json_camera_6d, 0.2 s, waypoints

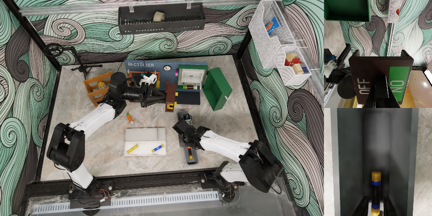R 127 153 996, -2 12 99, 99 -12 4, 19. L 3 -43 807, 99 12 -6, 1 -49 -87, 13. Camera 992, -1 -46 -89
{"right": {"position": [0.127, 0.153, 0.996], "rotation": [-0.127, -0.985, 0.119, 0.992, -0.123, 0.039], "gripper": 0.019}, "left": {"position": [0.003, -0.043, 0.807], "rotation": [0.135, -0.862, 0.488, 0.006, -0.492, -0.871], "gripper": 0.013}}

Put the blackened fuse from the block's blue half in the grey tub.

{"right": {"position": [0.127, 0.152, 0.995], "rotation": [-0.129, -0.985, 0.116, 0.991, -0.125, 0.042], "gripper": 0.019}, "left": {"position": [0.003, -0.043, 0.807], "rotation": [0.135, -0.862, 0.489, 0.007, -0.492, -0.870], "gripper": 0.000}}
